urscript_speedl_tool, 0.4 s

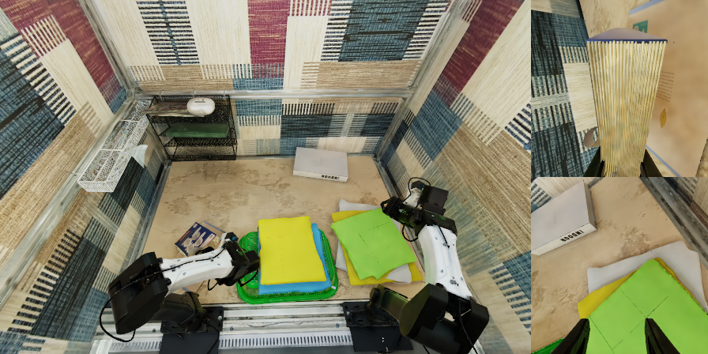R 448 705 428, -2 72 69, 87 35 -35, 50. L -229 776 281, -67 55 50, 49 83 -26, 25. Camera 890, -1 77 63, 100 1 0

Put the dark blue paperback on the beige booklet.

speedl(in_tool([0.000, 0.000, 0.000, 0.00, 0.00, 0.00]), a=5) # right
rq_move(113) # right
speedl(in_tool([0.001, 0.001, 0.000, 0.00, 0.00, -0.01]), a=5) # left
rq_move(255) # left
